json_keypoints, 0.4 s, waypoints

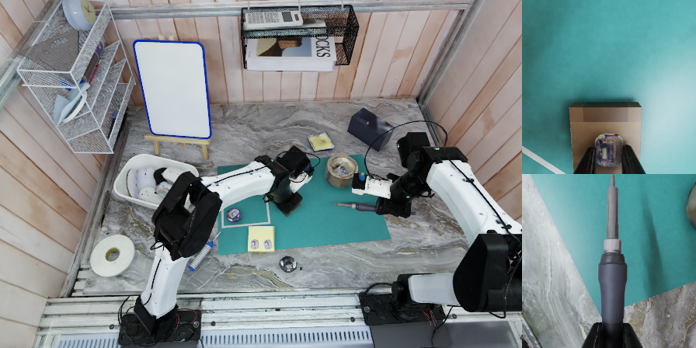R 228 -281 122, 9 22 -97, 93 -38 0, 15. L 312 -46 32, 18 -22 -96, -79 -61 -1, 19. Camera -141 43 871, 56 -2 -83, -7 -100 -2
{"right": {"points": [216.9, -307.1, 238.7, 211.8, -274.4, 122.0, 243.9, -287.5, 122.1]}, "left": {"points": [291.0, -20.1, 146.8, 296.6, -58.0, 31.4, 327.8, -34.0, 31.7]}}

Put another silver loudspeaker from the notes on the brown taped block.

{"right": {"points": [216.9, -307.1, 238.1, 218.6, -276.8, 121.6, 237.3, -284.4, 121.7]}, "left": {"points": [293.7, -20.9, 147.6, 304.6, -57.9, 33.1, 326.7, -40.8, 33.1]}}
